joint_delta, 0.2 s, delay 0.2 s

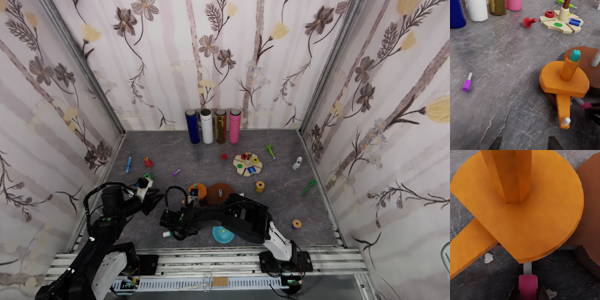R joints 74 122 78 -35 45 76, 224 63 24, 71 -7 -70, -10 -99 0, 12. L joints 10 46 15 -3 48 21, 248 216 123, 65 -65 -39, -68 -73 8, 34. Camera -141 -59 877, 64 -1 -77, -2 -100 0

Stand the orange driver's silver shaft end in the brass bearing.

R492503505507500492488 L500500500500500500501
